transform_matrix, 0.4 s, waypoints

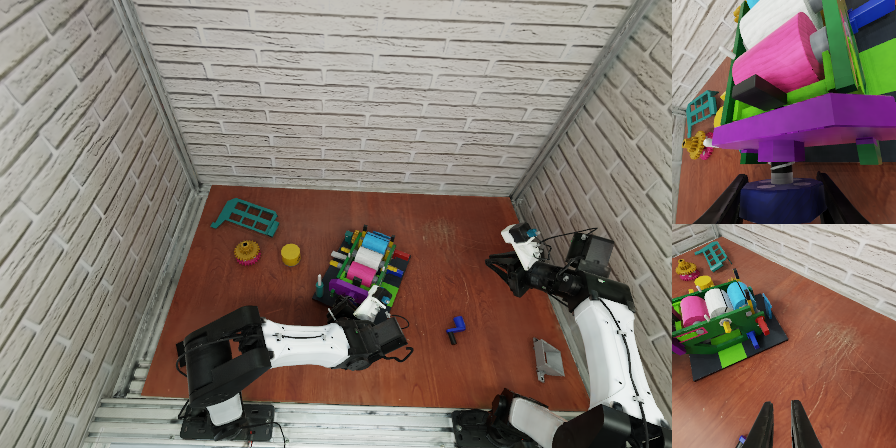R 305 -284 251, 64 54 -54, 64 -76 0, 15. L 248 44 109, 83 10 -55, -32 -73 -61, 49. Camera -111 93 905, 61 -2 -79, 2 -100 4
right matrix: 0.414 0.644 0.643 0.305 0.354 -0.765 0.539 -0.284 0.838 0.004 -0.545 0.251; gripper: 0.015
left matrix: 0.461 -0.319 0.828 0.248 -0.680 -0.726 0.099 0.044 0.570 -0.609 -0.552 0.109; gripper: 0.049

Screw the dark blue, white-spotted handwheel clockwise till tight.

right matrix: 0.413 0.645 0.643 0.305 0.354 -0.764 0.539 -0.284 0.839 0.005 -0.544 0.251
left matrix: 0.396 -0.200 0.896 0.252 -0.844 -0.463 0.270 0.045 0.360 -0.864 -0.353 0.109; gripper: 0.036
